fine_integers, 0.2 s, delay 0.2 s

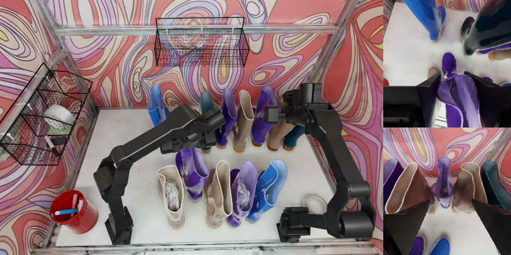R 351 -304 288, 76 0 -65, 0 -100 0, 86. L 242 63 243, 42 11 -90, 20 -98 -3, 41. Camera -208 43 874, 64 0 -77, -1 -100 -1
35134,-30366,28766,-28515,53,-13091,8597,24160,6347,24330,-29807,-2916,-6834,4130

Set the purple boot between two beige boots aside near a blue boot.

35125,-30365,28784,-28515,53,-13092,8597,24148,6080,25774,-29953,-2843,-7204,0
